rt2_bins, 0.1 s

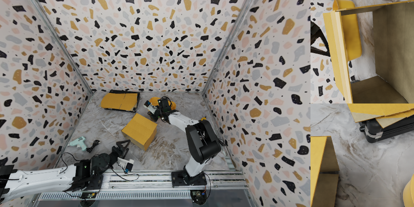R 396 -70 128, 44 65 -62, 86 -51 8, 0. L 163 58 122, 71 -61 -35, -25 25 -94, 84. Camera -62 -91 791, 64 -3 -77, -3 -100 2

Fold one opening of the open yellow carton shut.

0 128 128 128 129 129 128 255 128 128 128 128 129 128 30
